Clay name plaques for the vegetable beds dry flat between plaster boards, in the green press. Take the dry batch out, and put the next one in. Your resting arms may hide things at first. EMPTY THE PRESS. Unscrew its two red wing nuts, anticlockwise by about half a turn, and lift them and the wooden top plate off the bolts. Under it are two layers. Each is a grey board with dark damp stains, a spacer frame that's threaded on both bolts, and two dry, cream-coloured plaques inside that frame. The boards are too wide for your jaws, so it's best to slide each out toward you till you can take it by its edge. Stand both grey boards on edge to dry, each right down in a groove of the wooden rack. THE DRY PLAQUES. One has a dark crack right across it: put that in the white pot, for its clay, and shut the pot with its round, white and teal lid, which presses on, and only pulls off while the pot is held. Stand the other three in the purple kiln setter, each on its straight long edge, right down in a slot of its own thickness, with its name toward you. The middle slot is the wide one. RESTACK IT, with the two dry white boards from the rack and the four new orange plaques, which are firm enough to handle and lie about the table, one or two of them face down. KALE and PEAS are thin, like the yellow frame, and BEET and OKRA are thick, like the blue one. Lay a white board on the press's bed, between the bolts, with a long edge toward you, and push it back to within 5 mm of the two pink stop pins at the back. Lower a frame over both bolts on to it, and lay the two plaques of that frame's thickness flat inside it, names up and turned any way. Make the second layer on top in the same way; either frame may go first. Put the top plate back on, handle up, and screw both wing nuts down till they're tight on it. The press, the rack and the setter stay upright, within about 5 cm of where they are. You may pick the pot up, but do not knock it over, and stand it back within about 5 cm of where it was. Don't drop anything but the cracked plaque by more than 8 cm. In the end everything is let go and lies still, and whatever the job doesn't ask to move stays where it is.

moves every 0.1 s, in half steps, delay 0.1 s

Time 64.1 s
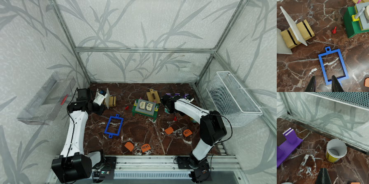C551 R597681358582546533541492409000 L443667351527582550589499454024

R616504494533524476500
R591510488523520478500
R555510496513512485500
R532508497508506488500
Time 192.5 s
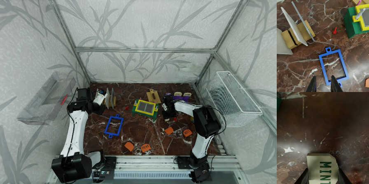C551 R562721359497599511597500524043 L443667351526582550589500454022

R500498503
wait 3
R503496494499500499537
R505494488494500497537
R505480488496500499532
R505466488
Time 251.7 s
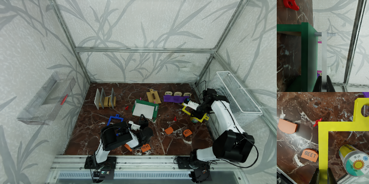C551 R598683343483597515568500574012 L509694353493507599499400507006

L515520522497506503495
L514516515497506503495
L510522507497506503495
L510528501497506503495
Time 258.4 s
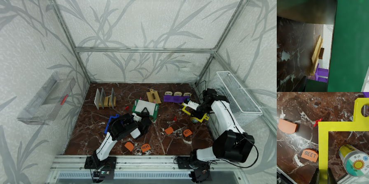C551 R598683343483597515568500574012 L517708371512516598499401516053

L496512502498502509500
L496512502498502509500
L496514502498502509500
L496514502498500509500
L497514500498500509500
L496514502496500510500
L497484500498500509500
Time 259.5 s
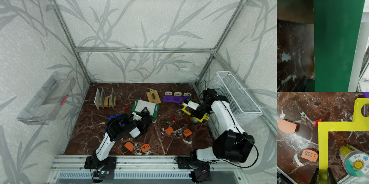C551 R598683343483597515568500574012 L517708371512521597504402521053

L500460500507498495500
L500460500507498495500
L500460500507498495500
L501462501508498494500
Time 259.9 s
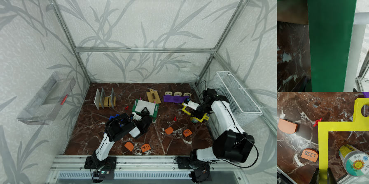C551 R598683343483597515568500574012 L517708370512522597506403522053

L501464501508498494500
L500474500507498495500
L499482501507498495500
L499488501504498496500
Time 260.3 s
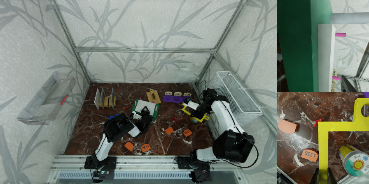C551 R598683343483597515568500574012 L517704371512520597505402520053

L499494501
hold
hold
hold
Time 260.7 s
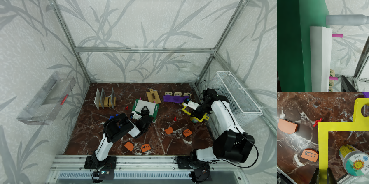C551 R598683343483597515568500574012 L516703371511519598504402518053

hold
hold
R484492499497502500490 L488504481500498500511
R470482497494504500490 L477508463500494500511
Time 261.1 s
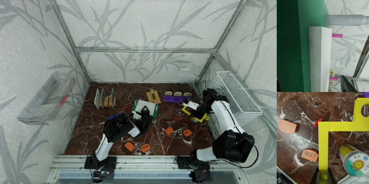C551 R598683343483597515568500574012 L516703371511518598504402518055

R439466505494500500490 L467506432500494500507
R413450516499494499490 L471498410
R384444528500486500490 L470518398492502509500
R367448531499484499490 L468542401483504522500
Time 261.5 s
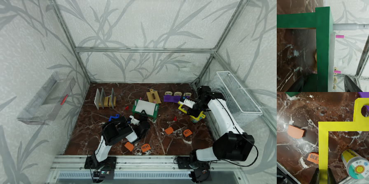C551 R588677345482597515564500577012 L511705359511520597507402519063

R355460533499482499490 L458550412469510534500
R352470534497482497490 L452552416460516542500
R350484532499482499490 L446540417451522542500
R349492537499482499490 L447540412443528543500
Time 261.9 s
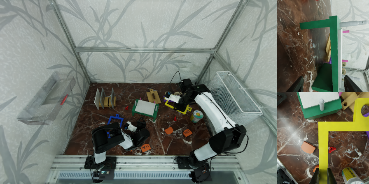C551 R563670350479597513551499586012 L507707346514532594519406529063

R348508535499482499490 L442550403430534545500
R348516535500482497490 L433560395421536550500
R356530532498482496490 L427562381411540549500
R364540529498482496490 L429554372402540546500
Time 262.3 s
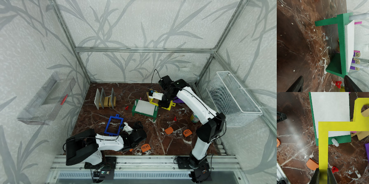C551 R537670355477597510539499592012 L501706334523557579537420547063

R388544523498486496490 L433538368394538537500
R408544519498488496490 L432528364388534532500
R434534514498492496490 L435526366388530526500
R451526513500494497490 L438520369392528521500
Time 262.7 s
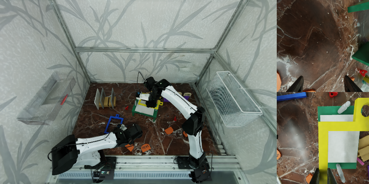C551 R519676359477597507530500595012 L494707320525586543553450568063

R472518507 L448518384403522515500
R485512502 L458514400414518512500
R490510502 L470512422433512509500
R490510502 L480506442448508507500
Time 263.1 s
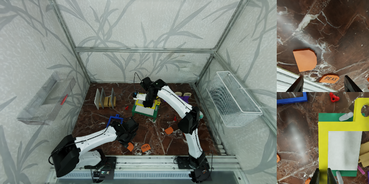C551 R515678360478597506528501596012 L488709308523597504560483578063

R490508502 L488502457466506505500
R490510502 L493498469476504506500
R490508502 L492498476482504505500
R493508502 L492498482485502505500
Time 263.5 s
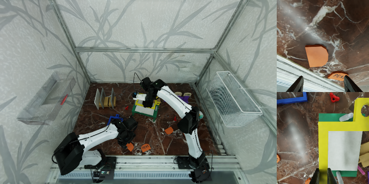C551 R515678360478597506528501596012 L487710304522597491563493578063

R497504503 L492498482488502505500
L494498486490500505500
L494500489493500505500
L497500495
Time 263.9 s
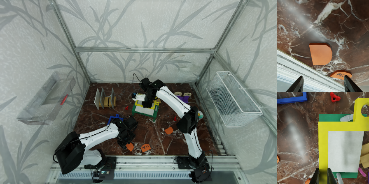C551 R514679360479598506528500596012 L486710303521597487563497577063

hold
hold
hold
hold
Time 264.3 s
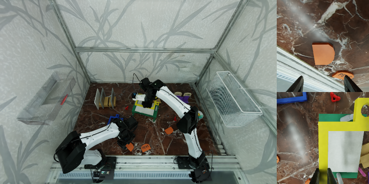C551 R514679360479598506528500596012 L486710302519597485563499577063

R501510499500502500490
R501522496
R501536496
R500536497
R497534503507502507490
R497530503509502508490
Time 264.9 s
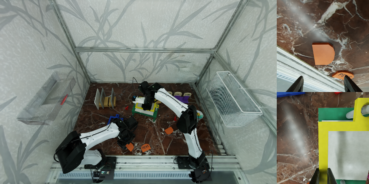C551 R515689359482598502529503596012 L486710302519597485563499577063

R495526503510500509490
R496510502507500507490
R497506503507500507490
R497502503507500507490
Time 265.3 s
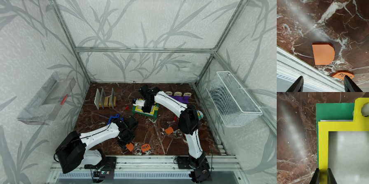C551 R515696359481598504529502596012 L486710302519597485563499577063

R500506500506500505490
R499502501506500505490
R499496501506500505490
R501500499504500504490
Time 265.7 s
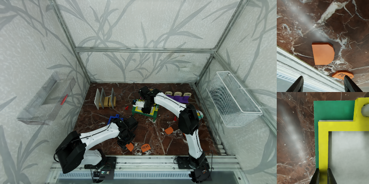C551 R514700360480598504529501596012 L486710302520597485563499577063

R500504497
R500508497
R500508497
R500506497
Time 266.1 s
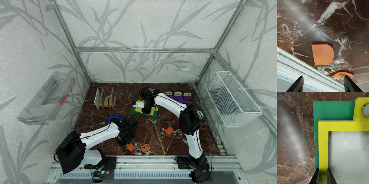C551 R514700360479598506529501596012 L486710302520597485563499577063

R501506499
R501506499
R501506499
R500506497
R500506497
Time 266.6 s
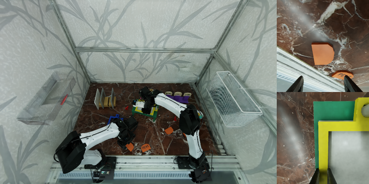C551 R514700360479598506529500596012 L486710302520597485563499577063

R501506499
R501506499
R501506499
R501506499 L500520500
R501506499 L499536501
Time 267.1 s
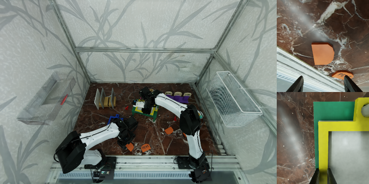C551 R514700360478597507529500596012 L486710302520597485563499577063

R501506499 L497544500
R500506497 L494546495
R501506499 L496540496
R501506499 L497536497
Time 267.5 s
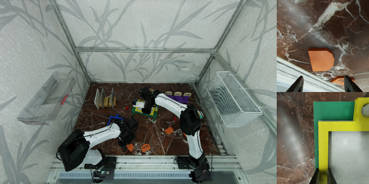C551 R514700360478597507529500596012 L486715302520597486563498577063

R500506497 L496534496
R501506499 L494532495
R501506499 L493530493
R500506497 L493530493
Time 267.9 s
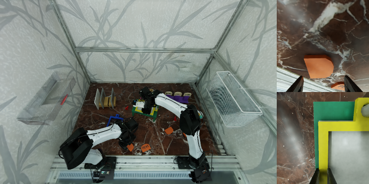C551 R514700360478597507529500596012 L487718303521597486563498577063

R501506499 L493528493
R501506499 L491522492
R501506499 L490516493
R501506499 L488512492
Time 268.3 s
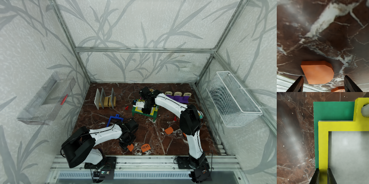C551 R514700360478597507529500596012 L487721303521597486563497577063

R501506499 L488512489
R501506499 L488512489
R500506497 L488512489
R501506499 L490510491
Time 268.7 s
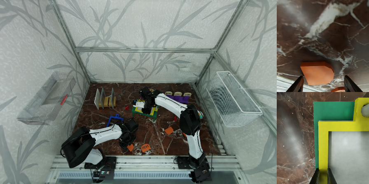C551 R514700360478597507529500596012 L487721303521597486563497577063

R501506499 L494506495
R500506497 L497504497
R501506499
R500506497
